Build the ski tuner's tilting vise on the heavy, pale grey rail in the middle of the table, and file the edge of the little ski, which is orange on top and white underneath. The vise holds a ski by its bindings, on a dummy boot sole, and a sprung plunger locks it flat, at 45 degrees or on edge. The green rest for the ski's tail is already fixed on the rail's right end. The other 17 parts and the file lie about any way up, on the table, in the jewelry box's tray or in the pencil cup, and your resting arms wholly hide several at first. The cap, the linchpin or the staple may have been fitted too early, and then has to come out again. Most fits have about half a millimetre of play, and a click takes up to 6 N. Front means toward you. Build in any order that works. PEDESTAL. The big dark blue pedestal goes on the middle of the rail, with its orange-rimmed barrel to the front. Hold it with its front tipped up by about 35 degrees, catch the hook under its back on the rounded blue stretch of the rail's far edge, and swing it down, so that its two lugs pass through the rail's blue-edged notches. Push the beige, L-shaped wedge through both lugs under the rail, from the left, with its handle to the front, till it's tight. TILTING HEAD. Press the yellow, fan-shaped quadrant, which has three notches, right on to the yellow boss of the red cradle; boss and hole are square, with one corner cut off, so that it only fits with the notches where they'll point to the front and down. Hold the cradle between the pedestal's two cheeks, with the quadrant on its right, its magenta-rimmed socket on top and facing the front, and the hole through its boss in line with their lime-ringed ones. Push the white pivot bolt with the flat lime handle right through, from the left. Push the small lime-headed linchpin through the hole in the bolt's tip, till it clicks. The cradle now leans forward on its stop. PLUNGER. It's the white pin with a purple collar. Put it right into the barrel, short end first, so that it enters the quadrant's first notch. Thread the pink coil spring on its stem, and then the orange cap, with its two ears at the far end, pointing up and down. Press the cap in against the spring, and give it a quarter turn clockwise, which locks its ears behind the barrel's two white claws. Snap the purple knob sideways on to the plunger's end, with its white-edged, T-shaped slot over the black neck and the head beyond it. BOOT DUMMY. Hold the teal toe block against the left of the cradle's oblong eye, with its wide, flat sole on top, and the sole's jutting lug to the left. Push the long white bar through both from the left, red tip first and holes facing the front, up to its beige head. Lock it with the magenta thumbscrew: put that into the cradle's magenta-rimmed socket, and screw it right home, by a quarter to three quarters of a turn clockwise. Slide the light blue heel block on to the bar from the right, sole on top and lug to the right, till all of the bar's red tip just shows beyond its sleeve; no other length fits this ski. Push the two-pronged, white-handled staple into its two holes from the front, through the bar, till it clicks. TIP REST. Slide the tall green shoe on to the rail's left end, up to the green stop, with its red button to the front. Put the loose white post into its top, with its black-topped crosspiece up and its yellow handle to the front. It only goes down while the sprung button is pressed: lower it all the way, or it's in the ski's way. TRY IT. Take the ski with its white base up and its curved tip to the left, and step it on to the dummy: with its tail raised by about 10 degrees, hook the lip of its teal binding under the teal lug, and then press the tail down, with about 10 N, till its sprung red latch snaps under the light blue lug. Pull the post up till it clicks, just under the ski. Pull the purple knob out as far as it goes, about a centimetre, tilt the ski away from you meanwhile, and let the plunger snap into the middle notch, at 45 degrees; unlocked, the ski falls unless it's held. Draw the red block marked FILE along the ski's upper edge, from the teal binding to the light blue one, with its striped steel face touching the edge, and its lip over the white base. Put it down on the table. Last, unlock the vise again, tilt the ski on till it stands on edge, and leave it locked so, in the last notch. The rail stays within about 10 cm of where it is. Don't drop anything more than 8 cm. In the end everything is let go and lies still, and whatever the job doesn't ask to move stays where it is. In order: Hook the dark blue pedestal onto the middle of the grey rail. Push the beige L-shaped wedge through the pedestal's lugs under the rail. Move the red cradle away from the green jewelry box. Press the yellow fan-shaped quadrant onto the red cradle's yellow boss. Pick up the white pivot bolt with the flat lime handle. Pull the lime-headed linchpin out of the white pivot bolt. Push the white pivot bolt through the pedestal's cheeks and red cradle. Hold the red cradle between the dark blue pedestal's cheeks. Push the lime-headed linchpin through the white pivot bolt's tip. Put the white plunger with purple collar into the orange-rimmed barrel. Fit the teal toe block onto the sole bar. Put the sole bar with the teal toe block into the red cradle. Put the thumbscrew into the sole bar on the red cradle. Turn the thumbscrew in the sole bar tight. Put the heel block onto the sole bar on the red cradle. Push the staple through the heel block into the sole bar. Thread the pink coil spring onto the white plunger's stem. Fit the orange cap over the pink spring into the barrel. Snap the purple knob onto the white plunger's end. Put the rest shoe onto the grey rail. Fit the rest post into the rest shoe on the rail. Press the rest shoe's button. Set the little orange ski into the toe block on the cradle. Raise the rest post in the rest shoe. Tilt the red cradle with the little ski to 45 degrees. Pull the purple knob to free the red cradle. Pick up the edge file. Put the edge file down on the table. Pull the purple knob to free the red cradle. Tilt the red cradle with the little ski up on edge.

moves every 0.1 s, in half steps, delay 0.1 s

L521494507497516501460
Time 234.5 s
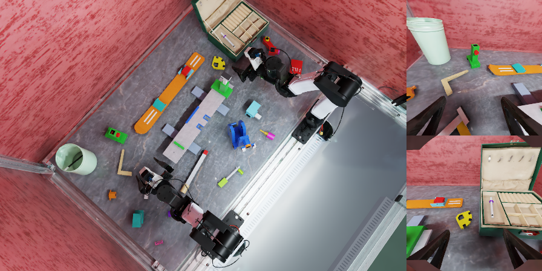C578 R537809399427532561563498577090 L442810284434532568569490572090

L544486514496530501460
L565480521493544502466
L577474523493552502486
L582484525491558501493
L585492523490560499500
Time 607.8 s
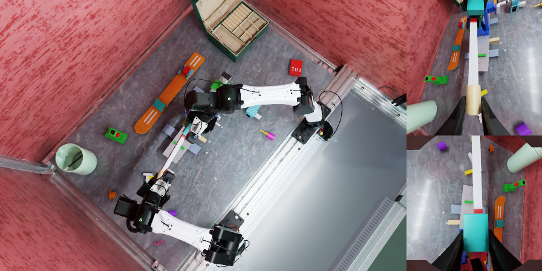C578 R486786317451583473419468549036 L458789274512568573581535454023

R493482483496496507490 L505500504
R494482492495496509490 L505500504
R496484499496496507490 L503500503
R496486499493496502490 L504500501
R496486499490496499490 L505500504
R497484495492496499490 L503500503
R501490490491494501490 L504502501
R502492488496494507490 L504502501
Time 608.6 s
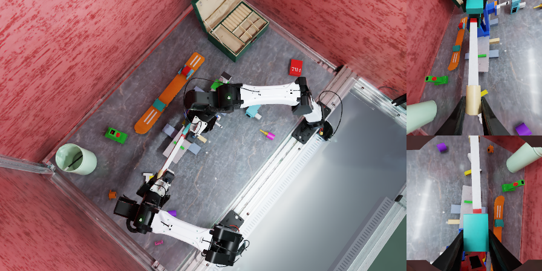C578 R486784318452584474419468549036 L458788274512567573582535454023

R504492489498494514490 L504502501
R504492489501494517490 L504502501
R503484490503494518490 L505500504
R499482496501496511490 L505498504
R496482501496496505490 L505498504
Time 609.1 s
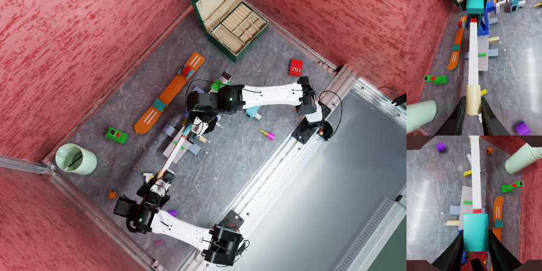C578 R486786317449582474420465548036 L458789274512568572582534453023

R495482503494496498490 L505498504
R492484504490496493490 L505498504
R491490501490496493490
R501508504492498491490
R510520514502502494490 L498508493
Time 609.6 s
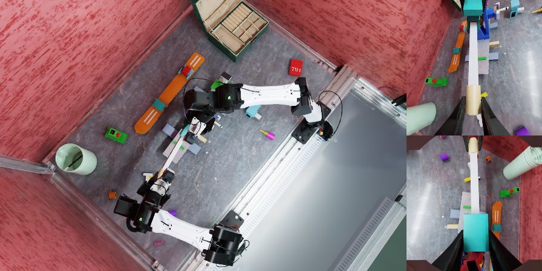C578 R484781315449580469418467547036 L459788275514565574582534454023

R513522513504502501490 L498508493
R515522511506502506490 L498508493
R520514515510504509490 L499504496
R514502521508506502490
R508496521506506494490
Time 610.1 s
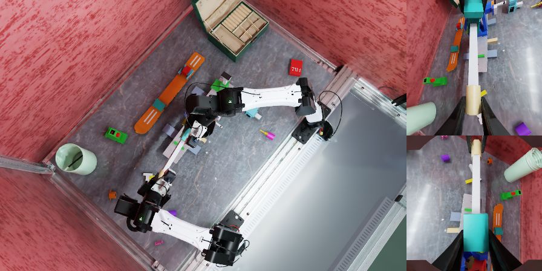C578 R485784312447578468419464547036 L459789274514568572580535451023

R505494523505504491490 L496498499
R503498522504504493490 L496500499
R506504521504504495490 L496502499
R507506519504504495490 L496502499
R507506519504504495490 L496502499
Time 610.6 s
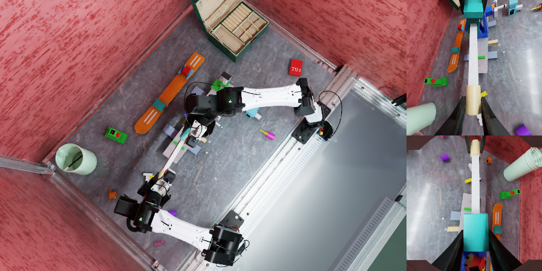C578 R485783313448579469419465547036 L460788274514567573581535453023

R507506519504504495490 L496502499
R507506519 L496502499
R507506519 L497502497
R505506516 L497502497
R505508516 L497502497
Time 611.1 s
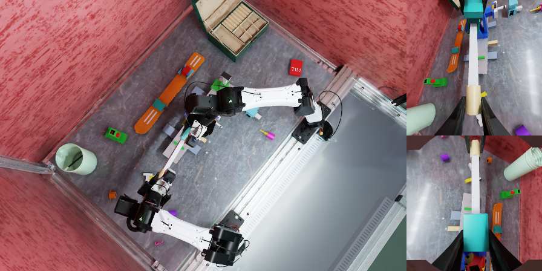C578 R485783313448580469419465547036 L460788275515566573581534453023

R505506512 L497502497
R503506509 L497502497
R503506509 L497502497
R503506509 L497502497
R504506508 L497502497
R504506508 L497502497
R504506508 L497502497
R504506508 L495502496
R504506508 L497502497
R504506508 L496502499
R502506507 L496502499
R503506505 L496502499
R503506505
R503506505 L496500499
R503506505
R503506505
R501506498
R498504493
R493504489
R489500482
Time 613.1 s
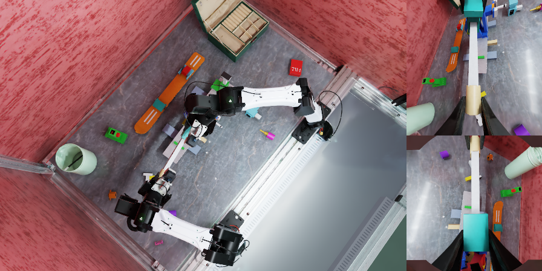C578 R486785315450582473419467548036 L459789274514568572582533453023

R484490465494496504490 L503496505
R484486459494494506490 L506494506505502497490
R482484458493496508490 L506494506505502497490
R479484453493496508490 L506494506505502497490
R480484451493494508490 L508494507505502497490
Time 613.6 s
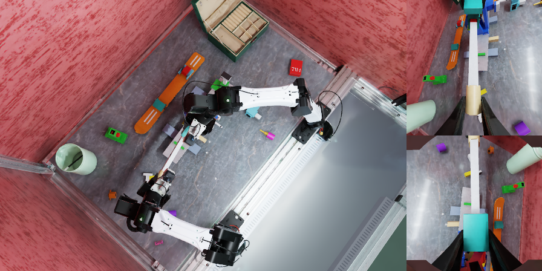C578 R485785316451584475419467548036 L459789274512569571581534453023

R477484446493494508490 L509494505506502496490
R478484445491494508490 L509494505506502496490
R477486446491494508490 L509494505505502497490
R477486446491494508490 L507496504
R478488445491494510490 L507496504
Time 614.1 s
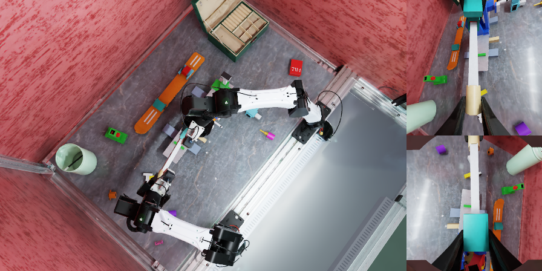C578 R484785314452584475419467548036 L459789274512569572582534454023

R477488440491494510490 L507496504
R476488438491494510490 L507496504
R473488433491494510490 L505494504
R473488433488492511490 L505494504
R473488428488492511490 L506494506
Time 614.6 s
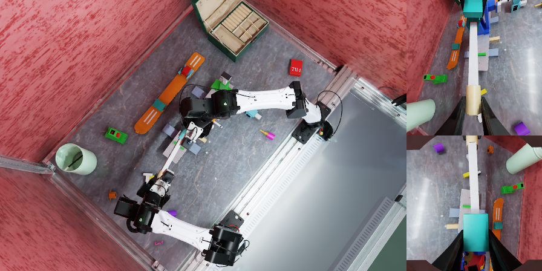C578 R483785313452585477419467549036 L458789273512568572583533455023

R470488423486490510490 L506494506
R471488421486490510490 L506494506
R500500500500500500490 L506494506
R500500500 L506494506502506501490
R499500496 L506494506502506501490
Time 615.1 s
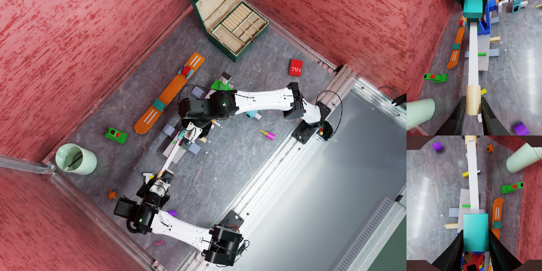C578 R483784314453585478419468548036 L458789273512568572583533455023

R498500487 L505494504
R496500486 L505494504
R496500486 L503494503
R498496480496496507490 L503494503
R501494477492492512490 L503494503
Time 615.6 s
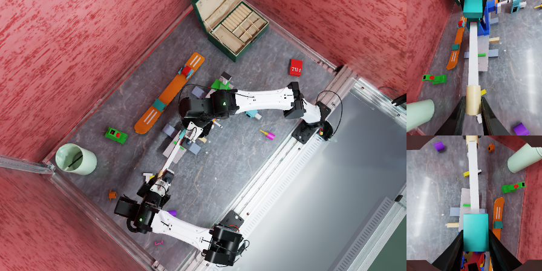C578 R483784314453586477418468548036 L459789274513568572583533454023

R502490473488490517490 L501494503
R496488473490488518490 L499494502
R486488470489490515490 L496494501
R482488465488490511490 L496498501501494496490
R481490462488490511490 L496500499502494494490
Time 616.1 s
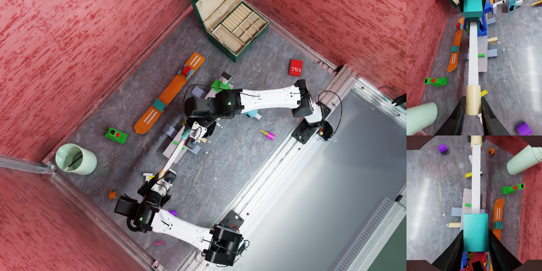C578 R486784313451583475419466547036 L459789274513568572579536451023

R480490458487492508490 L498500499502494494490
R476490457485492508490 L498500499502494494490
R477492455487496508490 L498502499501494496490
R477496455491498508490 L497504497
R478502451494496506490 L495506496
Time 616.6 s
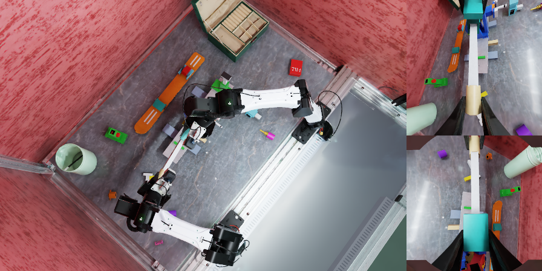C578 R484782312448581473420465548036 L460788275514566574581535453023

R478504451499496504490 L497506495
R478506451497494501490 L497508495
R479506453496492499490 L497508495
R482506450492492499490 L499506496
R485502449490490499490 L501504496
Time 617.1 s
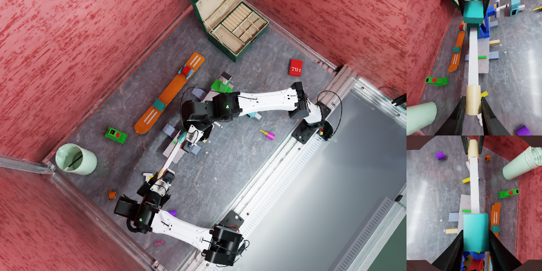C578 R481782309448582475420464547036 L459788275513566574582535454023

R486502447489492503490 L503504497
R486502445488494505490 L501504496
R486502447491496503490 L501506496
R485504449492496504490 L499506497
R482502446493496502490 L499506497
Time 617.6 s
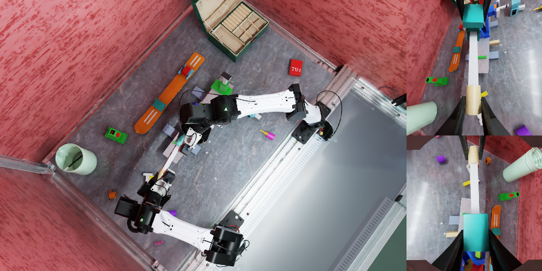C578 R480783307448582474420464548036 L459788274513566574582536454023

R480500443493494502490 L501504498
R482498446491494503490
R484500446490494505490
R486500447490494505490 L501504503
R486500447490494505490 L501504503
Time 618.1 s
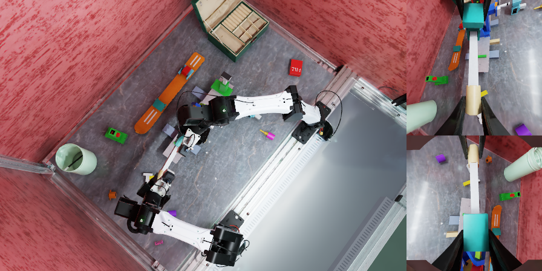C578 R480783307449582475419465547036 L459788274512567574582535455023

R486500447490494505490 L502504501
R486500447490494505490 L502504501
R485500449490494505490 L501502503
R500500500500500500490 L503502503
L503502503
L503502503
L503502503
R500500500497498501490
R501500503493496502490
R498500493493496502490
R495498484495494503490
R490494478497496503490
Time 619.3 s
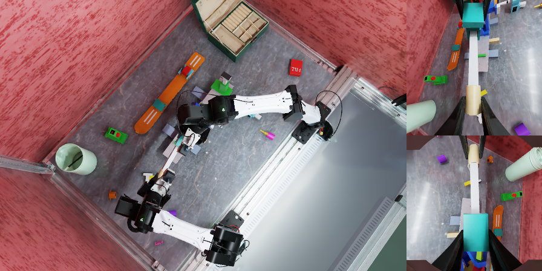C578 R480784307450583473419467548036 L459789274512568572582534454023

R488494473497496503490
R488494473498496506490
R483496467496496505490
R481496462496496505490
R481496462496496507490
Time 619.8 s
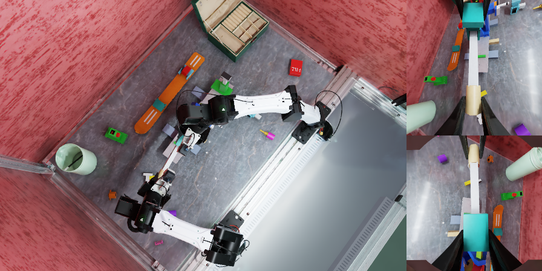C578 R480783307451583474418467547036 L459789274512567573582534454023

R477498459496496507490
R477500455496496507490
R477500455496496507490
R478502457493496508490
R480502458493496508490
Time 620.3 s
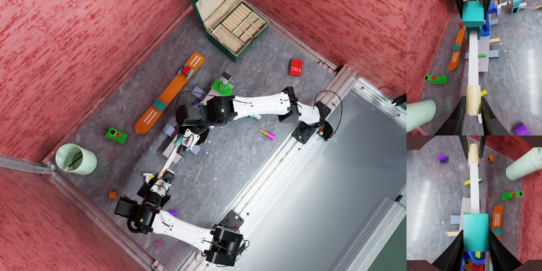C578 R480782306452584475418467547036 L459789274512567573583534455023

R480502458491496508490
R480502458491496508490
R480502458491496508490
R480502458491496508490
R480502458491496508490
R491502476489496509490
R499502491489496509490
R506498502486496510490 L503498503
R503490503489494509490 L503494505
R499486497491494508490 L499492504
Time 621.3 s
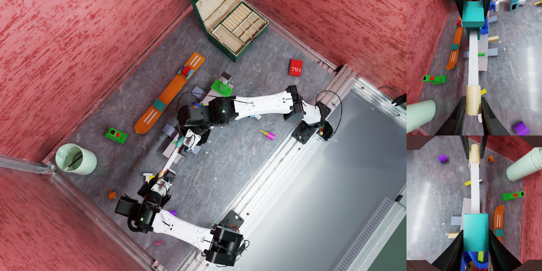C578 R481785306450582472419467548036 L459790274512569571581534452023

R494484494491494508490 L497492503
R492484485494494506490 L497492503
R491484476494494506490 L497492503
R490484478494494506490 L497492503
R486486477494494506490 L497494503
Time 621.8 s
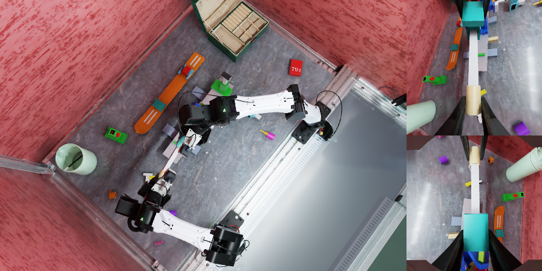C578 R481784306450582472419467548036 L459789274513569572581534453023

R484488472494494506490 L497494501
R484488472494494506490 L497496501
R483490467494494506490 L499496504
R483492463492494504490 L501496504
R481494460492494504490 L501496504
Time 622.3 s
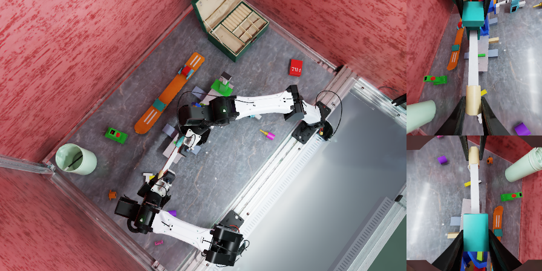C578 R480783306450582473419466548036 L459789274513567573582535454023

R479494455492494504490
R483494457492496506490
R483494457491494508490 L504498501
R484496457489494507490 L505498504
R484496457489494507490 L505498504
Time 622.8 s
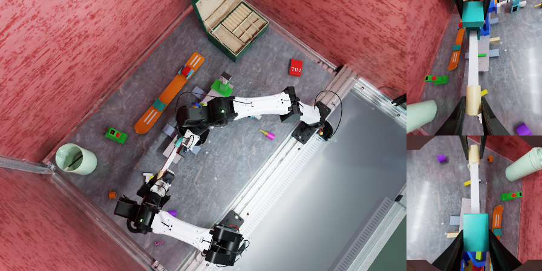C578 R480783306451583475419466547036 L458789274512567573582535454023

R484496457489494507490 L505498504
R484494457489494507490 L505498504
R484494457489494507490 L506498502
R484496457489494507490 L505498504
R488496467492496506514 L505498504
R490496474492498504512 L505498504
R492498480495498503511 L505498504
R496500494 L496508492491498501490
R498500508500500500500 L488514484486496504490
R500500513 L488514484486496504490
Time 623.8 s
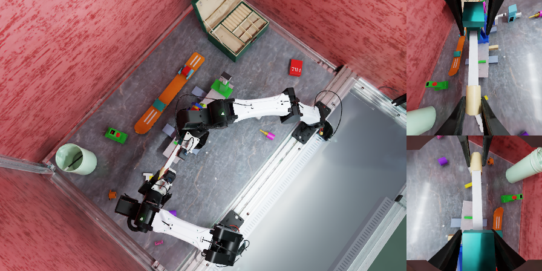C578 R479783304450583474419466547047 L461786276516562577581536454023

R501500515503500499500 L488518484486496504490
R504500514 L492518487488498505490
R502498513 L491516489491498503490
R501498511 L494512492493498502490
R501496511 L496508494
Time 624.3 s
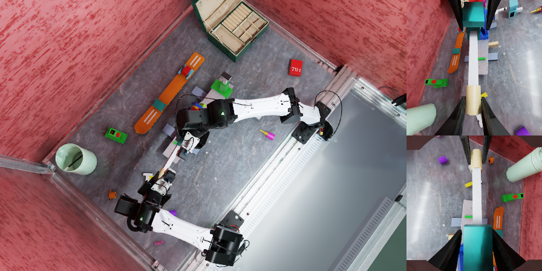C578 R480784304451583474418467547047 L460788275514566573581535453023

R499496510 L497506497
R499496510
R499496508
R499496504
R500494500
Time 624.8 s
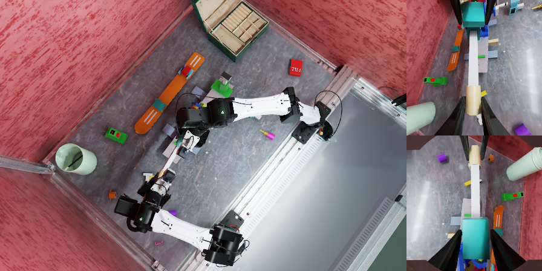C578 R480784306451584475418467547047 L459789274514567573582534453023

R501496498
R501496498
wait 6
R515474507 L508478521493504489490
R531448514501500503500 L514458542486508477490
R552430521511502506500 L517458558483512469490
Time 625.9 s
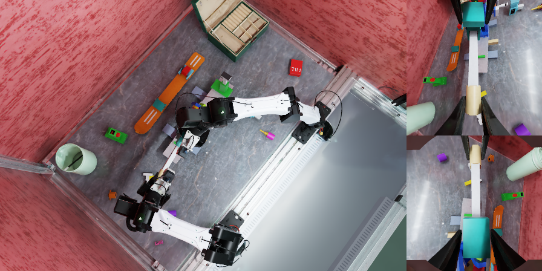C578 R480783306452584476418467547047 L459787277517568571581531451023

R569410522520502509500 L527470559479510466490
R568424511521500507500 L528488538481504469490
R574438505527498507500 L525514533477500467490
R578460513537500503500 L524532537474502469490
R563480520535504501500 L519532531477504474490
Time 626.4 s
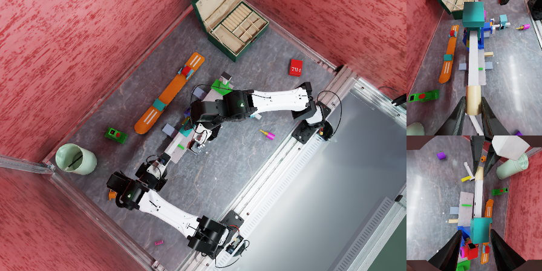C578 R491768310445583486421455543047 L462786288534570563581511443023

R564472531540506507500 L517518518483502482490
R568466537545508510500 L512502502488500492490
R579472540550508514500 L508490494492498498490
R577466542551508518500 L506490496
R568476543550508520500 L506490496
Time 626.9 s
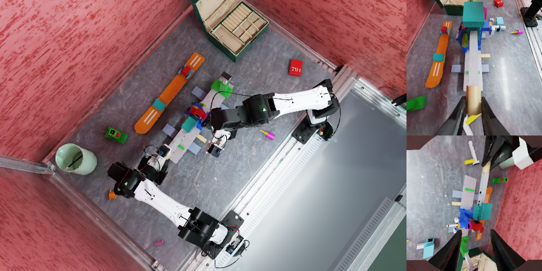C578 R507765314443582507423444531047 L463789291541570558581502441023

R552482542546510521500 L506490496
R539490536541510517500 L503490497
R519490527529508514500 L503494497
R514490523525508514500 L503496499
R516494522521506513500
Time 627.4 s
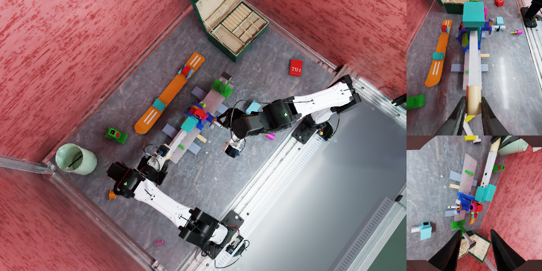C578 R515764319438574525428433519047 L464788290541571557581500442023

R522496518520506511500
R518490514517504512500
R515490513517504512500
R515494513516504509500
R515496513516506509500
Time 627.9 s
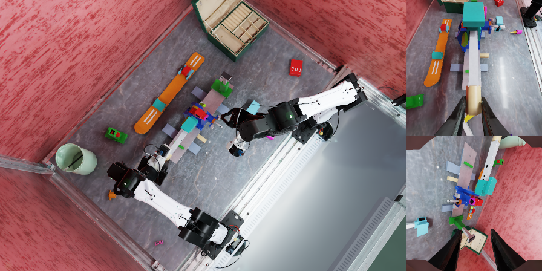C578 R520764321436570532430430514047 L464789290541571557581500442023

R515494513516506509500
R511494512512504508500
R505492510508504507500
R502490507506504506500
R502492507506504506500
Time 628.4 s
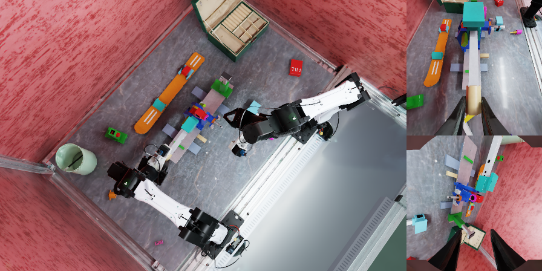C578 R521765322435567535432428511047 L464789290541571557581500442023

R503494505504504506500
R503494505504502506500
R503494503
R501496503
hold
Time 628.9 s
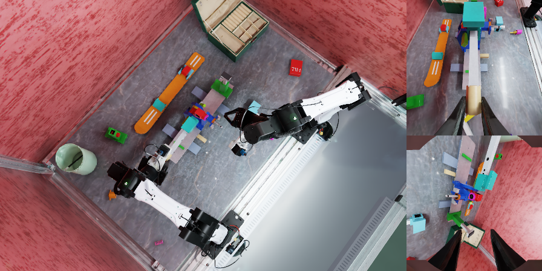C578 R521764323434565537434426511047 L464788290541571557581500442023

hold
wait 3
L503500505
L506502508
L509502511
L509504511498500499490
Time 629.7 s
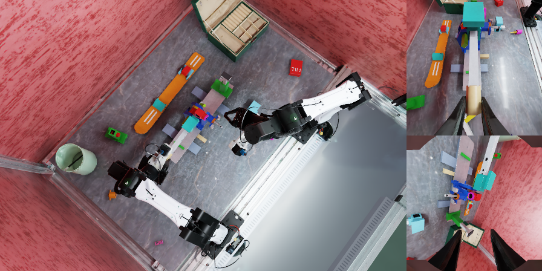C578 R521764323433564538434426510047 L464788291540572557581501441023

L506506506
L504508501
L501508498
L499508497
L499508497
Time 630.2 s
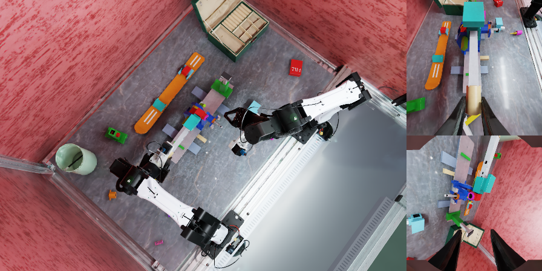C578 R521764323433564538434426510047 L465787292541572557581501441023

L499508497
L499508497
L501508498
L501508498
L501508496
L501506496
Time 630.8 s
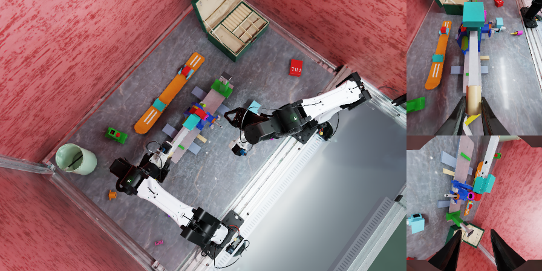C578 R521764323433564538434426510047 L465788292541572557581501441023

L501504498
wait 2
L501502503
L503502503
L504500506
L506500508
L506498508
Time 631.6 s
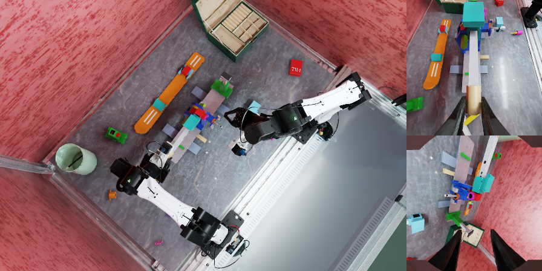C578 R521764323433565537434426510047 L466789293541572556581500441023

L506498508
L506498508
L508498509
L507498511
L507496511
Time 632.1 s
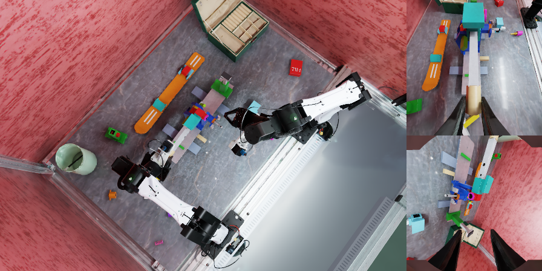C578 R521764323433565537434426510047 L466789294541572556581499441023

L506496508
L506496508
L504498506
L504498506
L504498506
L504498506
L503498503
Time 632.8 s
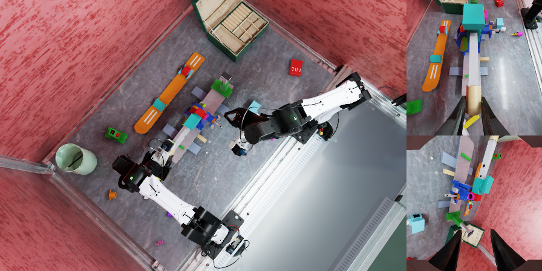C578 R521764323433565537434426510047 L467789294541572556581499442023

hold
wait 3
L503498503
L506498508
L508498513
L512498516
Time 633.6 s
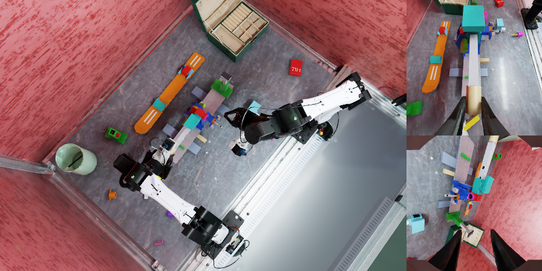C578 R521764323433565537434426510047 L468789296541572556581500441023

L508498513
L509498511
L510498514
L512498516
L510498516
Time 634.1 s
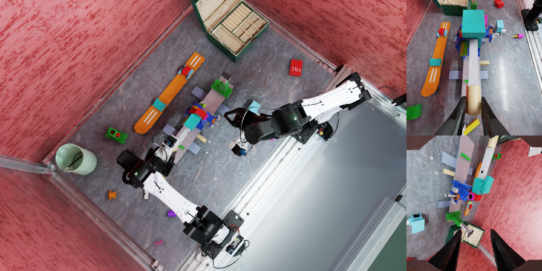C578 R521764323433565537434426510047 L470788298541572556581500441023

L510498514
L511500518
L512500516
L510498516
L510498516
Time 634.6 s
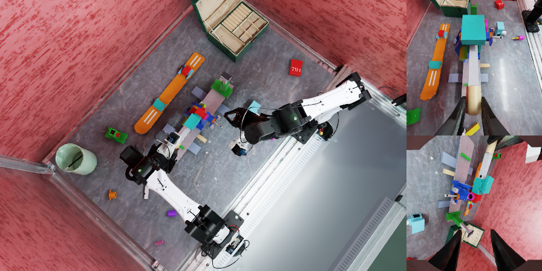C578 R521764323433565537434426510047 L472788301541572556581500441023

L511498518
L514500521
L513500519
L511500518
L512498516
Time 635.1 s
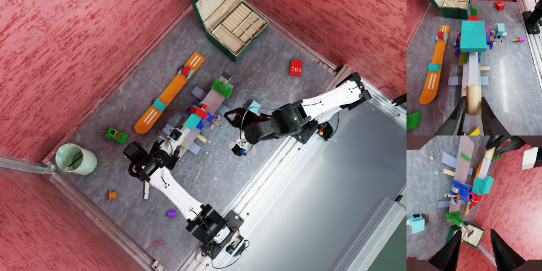C578 R521764323433565537434426510047 L474788303541572556581499442023

L513500519
L514500521
L514500521
L513500519
L511500518
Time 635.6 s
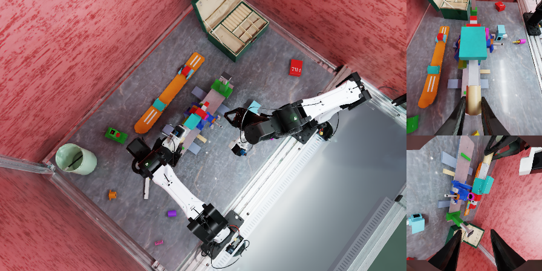C578 R521764323433565537434426510047 L476788306541572556581499442023

L512500516
L513500519
L514500521
L515500524
L512500521
